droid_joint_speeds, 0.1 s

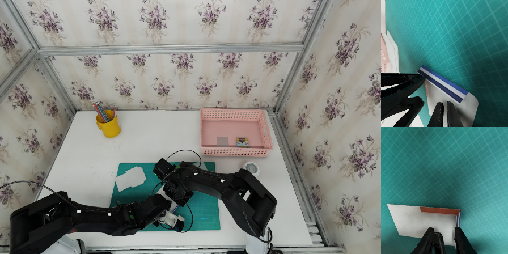R joints 50 106 70 -46 0 91, 224 -23 36, 10 10 -99, -62 -77 -14, 24. L joints -63 92 31 13 -17 71, 206 12 19, 56 -42 -72, -57 43 -70, 3. Camera -115 -77 881, 64 0 -76, -1 -100 0

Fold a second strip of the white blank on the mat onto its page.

[-0.01, 0.23, 0.23, -0.28, -0.01, -0.02, 0.26, 0.01, 0.00, 0.00, 0.00, 0.00, 0.01, 0.97]
